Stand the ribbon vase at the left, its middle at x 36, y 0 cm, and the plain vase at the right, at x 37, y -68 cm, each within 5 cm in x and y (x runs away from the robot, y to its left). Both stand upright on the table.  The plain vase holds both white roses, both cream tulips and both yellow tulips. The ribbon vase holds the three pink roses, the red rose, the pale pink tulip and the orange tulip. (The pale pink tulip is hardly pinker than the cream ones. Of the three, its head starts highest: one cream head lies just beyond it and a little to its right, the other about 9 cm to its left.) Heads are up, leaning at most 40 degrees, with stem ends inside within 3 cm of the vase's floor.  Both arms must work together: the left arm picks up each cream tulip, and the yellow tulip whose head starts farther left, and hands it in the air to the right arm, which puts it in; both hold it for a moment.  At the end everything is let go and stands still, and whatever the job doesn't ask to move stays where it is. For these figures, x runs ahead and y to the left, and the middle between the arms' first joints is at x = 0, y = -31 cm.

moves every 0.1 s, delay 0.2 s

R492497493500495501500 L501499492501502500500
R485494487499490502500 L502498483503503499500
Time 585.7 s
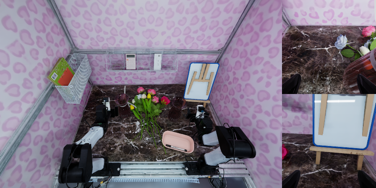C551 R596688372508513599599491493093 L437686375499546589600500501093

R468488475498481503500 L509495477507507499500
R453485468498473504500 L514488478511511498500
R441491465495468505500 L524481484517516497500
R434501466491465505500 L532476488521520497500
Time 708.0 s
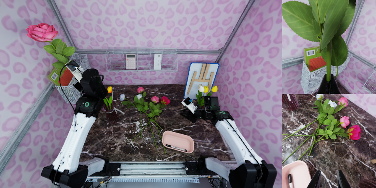C551 R562669352441566547563501578027 L417592361423500564563481575004

hold
hold
hold
hold
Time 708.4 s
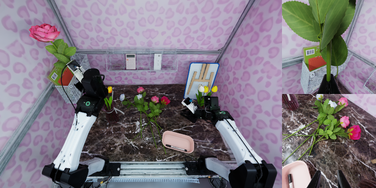C551 R562669352441566547563501578027 L417593362423500564563482575004

L503512500
L505525501
L509542502
L510546501
L512548500505500499497
L512549499507500498497
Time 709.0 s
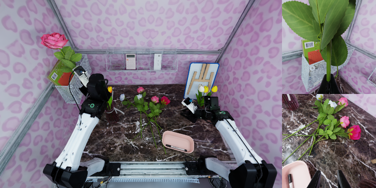C551 R562669352441566547563501578027 L419608364424503565564488576004

L513552499508499498497
L513554500509499497497
L513552500510499497497
L513551502510499497497
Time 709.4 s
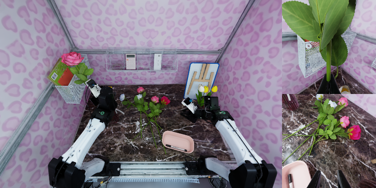C551 R562669352441566547563501578027 L424630365424504565565490576004

L511540503509499497497
L509529502508499497497
L506516500509499497497
L506514499508499497497
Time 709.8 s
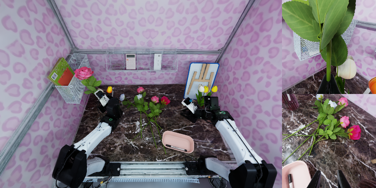C551 R562669352441566547563501578027 L427648367424503565564489576004

L504509499506500498497
L503504499504500498497
L502499498503500499497
L502499499
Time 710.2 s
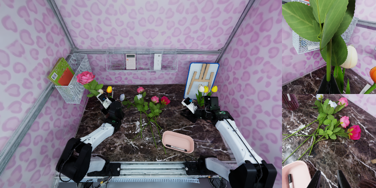C551 R562669352441566547563501578027 L428652367423501564563484576004

L502499499
L502501499
L502501499
L501502499
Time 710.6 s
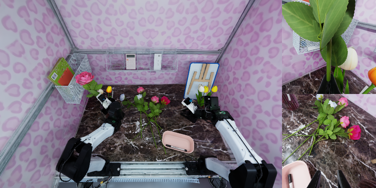C551 R562669352441566547563501578027 L428651366423500564563482575004

hold
hold
hold
hold
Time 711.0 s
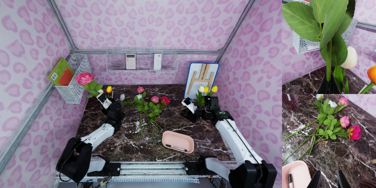C551 R562669352441566547563501578027 L428651366423500564563482575004

hold
L500499500500500500524
L500499500500500500524
L500500500500500500518
hold
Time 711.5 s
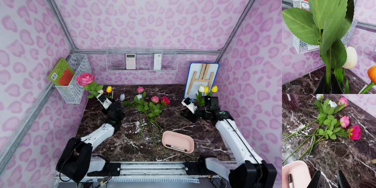C551 R562669352441566547563501578027 L428651366423500564563482575026

L509499493
L518498485
L529498478498501499500
L532497474497501498500
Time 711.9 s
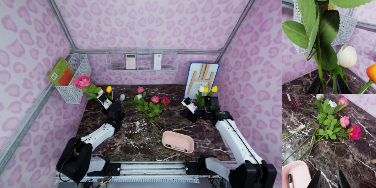C551 R562669352441566547563501578027 L431652365424500565564483575027

L534503479491503495500
L535510488485506494500
L535520496477509493500
L539535498469514493500
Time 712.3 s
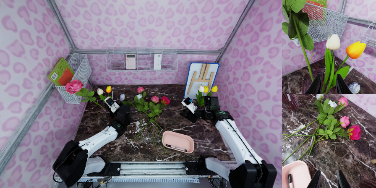C551 R562669352441566547563501578027 L445650361430505571569482570027

L544545502462518492500
L547550503458521489500
L541551502457519488500
L534550501459518489500
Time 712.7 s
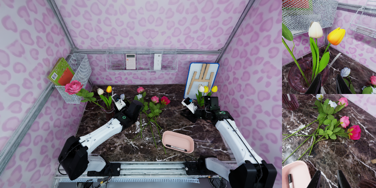C551 R562669352441566547563501578027 L458656365442526577578492562027

L531546503462517490500
L533542506465517489500
L532538509466517490500
L533537510466518490500
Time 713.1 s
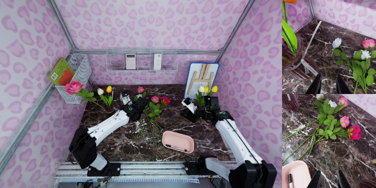C551 R562669352441566547563501578027 L469670368461559570588503547027

L533536510466519490500
L532535510466519489500
L531535508466519489500
L531535507465519489500
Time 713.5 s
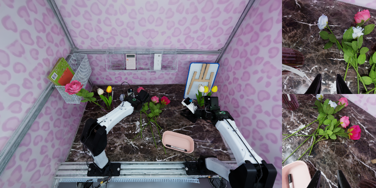C551 R562669352441566547563501578027 L480681375479582553595505530027

L530534505466518490500
L528533503466518490500
L520527497471515492500
L513521492475512494500
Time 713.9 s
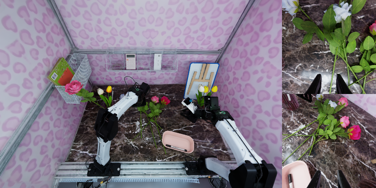C551 R562669352441566547563501578027 L491691382496596529599500513027

L504512487482508497500
L500504487488504498500
L496501488492502500500
L495500492494500500500
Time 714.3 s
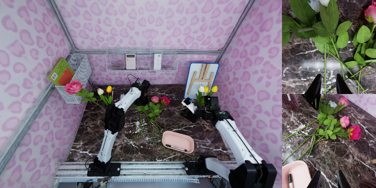C551 R562669352441566547563501578027 L496697382504599513600496502027

L495499495496499501500
L495499497497499501500
L495500498497499501500
L496502498
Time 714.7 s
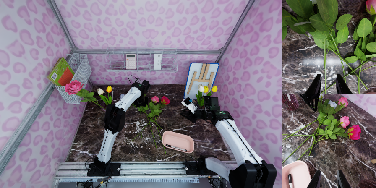C551 R562669352441566547563501578027 L495696381504599510600495502027

L497503499
L499502499
hold
hold
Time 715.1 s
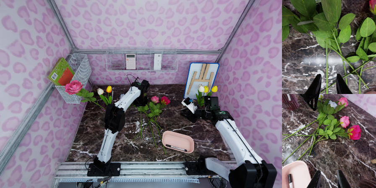C551 R562669352441566547563501578027 L494696380504600508600496503027

hold
L501511501501500500496
L500522501501500500495
L499536500499500500490
L500542501500500500493
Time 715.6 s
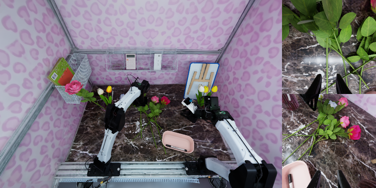C551 R562669352441566547563501578027 L494699380503600507600497503023

L502538505500500500500
L502537506499500500500
L502533506498500501500
L500530504497500501500
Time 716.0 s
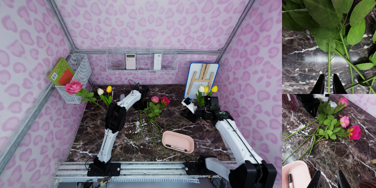C551 R562669352441566547563501578027 L494711379501600504600499503016

L500523502497500501500
L500518502
L501508504
L502502504
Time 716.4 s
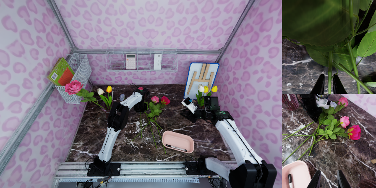C551 R562669352441566547563501578027 L493720379499600499600501503016

L501501504
L500501504
L500501503
L500501502
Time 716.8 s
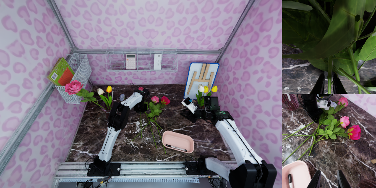C551 R562669352441566547563501578027 L493720380499600499600501503016

L501501503
L501501503
L501501502501500500484
L501501502501500500484
L503495501498498498500
L505489501495496495500
L507482501493492492500
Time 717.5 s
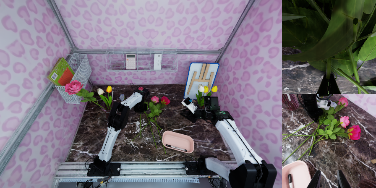C551 R562669352441566547563501578027 L494720380500600500600500503004

L507478497490489490500
L507477494489486490497
L509478492488484490497
L510482491488483490497
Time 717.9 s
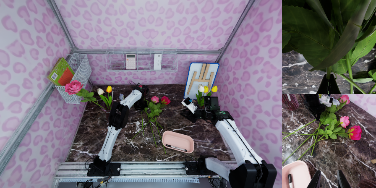C551 R562669352441566547563501578027 L496714383510599496599491510004

L511484492488483490497
L512488493490482490497
L512491495492481490497
L513494497495480491497
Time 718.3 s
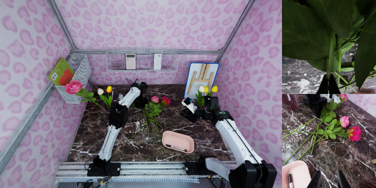C551 R562669352441566547563501578027 L500708383521597490595482525004

L514495500498480491497
L514490503501478491497
L513488503502477491497
L514487505502476491497
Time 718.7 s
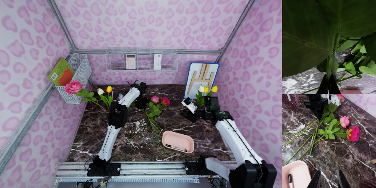C551 R562669352441566547563501578027 L503710383530595491589475539004

L515486507503477491497
L517486508504477491497
L516486509505477491497
L515485508505479491497
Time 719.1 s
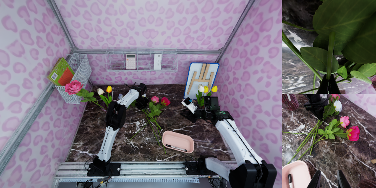C551 R562669352441566547563501578027 L505711385536593500578470555004

L514484509505480492497
L510485507504485494497
L507486504503489496497
L504486501502493497497
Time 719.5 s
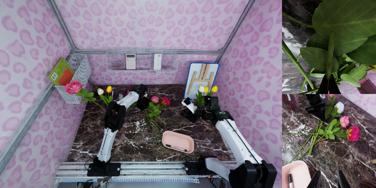C551 R562669352441566547563501578027 L509711387541591509566463566004

L501487499501495498497
L500487498501496499497
L500487497501497499497
L500488498
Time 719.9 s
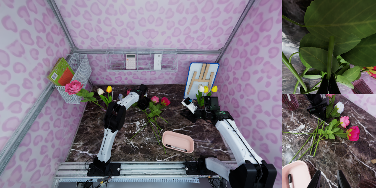C551 R562669352441566547563501578027 L509710388542590512563462568004

L501490499
L502494500
L502499499
hold
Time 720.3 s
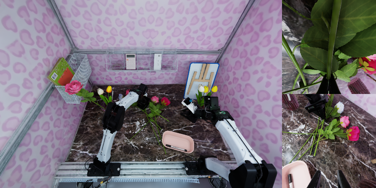C551 R562669352441566547563501578027 L509707387543589513560461570004

hold
hold
hold
hold
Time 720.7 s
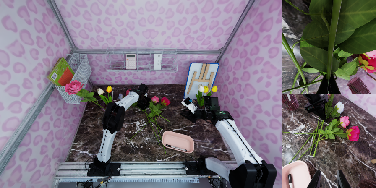C551 R562669352441566547563501578027 L510707387543589513561461569004

hold
L496491496502500502497
L492481492504499503497
L485460484508498507497
L479441479512497509497
L473429476514496512497
L466428475514495514497
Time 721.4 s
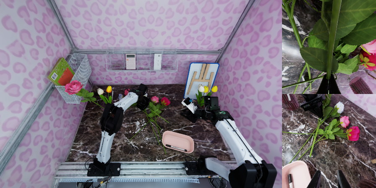C551 R562669352441566547563501578027 L507699382538591519562460567004

L459435476513494516497
L454442477511494518497
L450445479510494520497
L449442482511495521497
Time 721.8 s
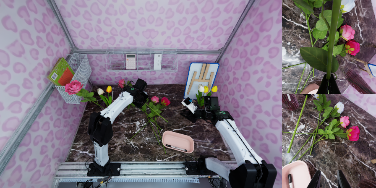C551 R562669352441566547563501578027 L498673375528589537564454562004

L447437486513496521497
L445434487514496522497
L441435490515497523497
L438437492515497525497
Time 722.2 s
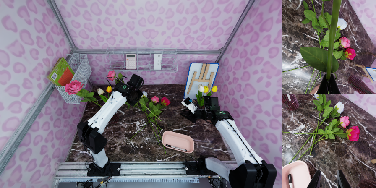C551 R562669352441566547563501578027 L485653371512586550568456559004

L434441495515497527497
L430442499516497528497
L427445503517497530497
L426445505518498531497
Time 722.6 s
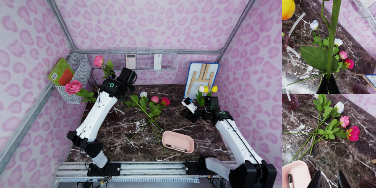C551 R562669352441566547563501578027 L469633369494576565575461553004

L426447509520499532497
L428448515522499532497
L434455519522500532497
L440458524523501531497
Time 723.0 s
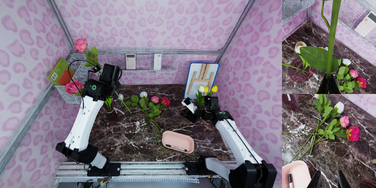C551 R562669352441566547563501578027 L445618368474559576583474549004

L454465526520502526497
L465467525519503521497
L484470521515504514497
L495476516511504508497
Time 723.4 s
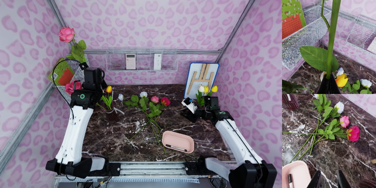C551 R562669352441566547563501578027 L427612372460539583587490548004

L501480511508503504497
L501485508506502502497
L500489507505501501497
L500490506504501500497
